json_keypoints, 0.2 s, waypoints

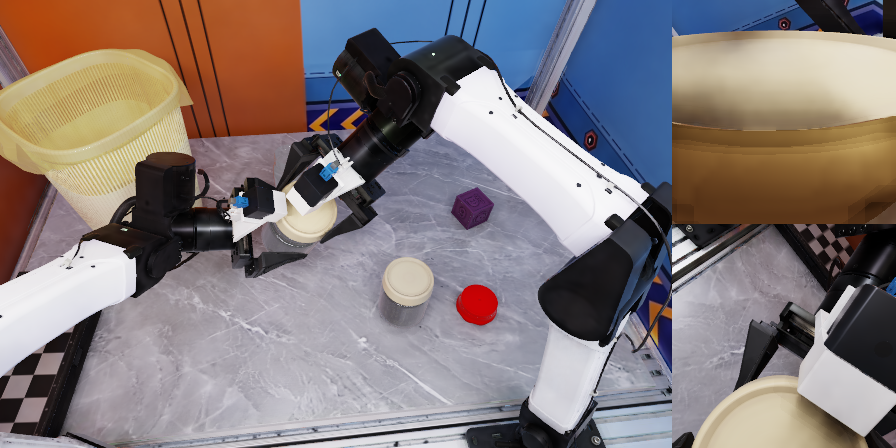R 259 10 289, -14 70 -70, 68 58 44, 84. L 287 29 220, 16 -94 -29, -93 -5 -36, 83. Camera -108 13 714, 62 -7 -78, -11 -99 1
{"right": {"points": [276.1, -74.4, 373.0, 223.2, -20.6, 266.1, 294.7, 40.0, 312.2]}, "left": {"points": [267.2, 141.9, 254.5, 238.7, 26.1, 201.1, 334.6, 31.3, 238.4]}}

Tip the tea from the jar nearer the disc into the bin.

{"right": {"points": [276.8, -83.2, 373.0, 239.1, -18.0, 274.3, 283.0, 18.8, 302.4]}, "left": {"points": [267.7, 142.8, 256.7, 259.6, 27.7, 211.2, 317.8, 31.5, 234.5]}}
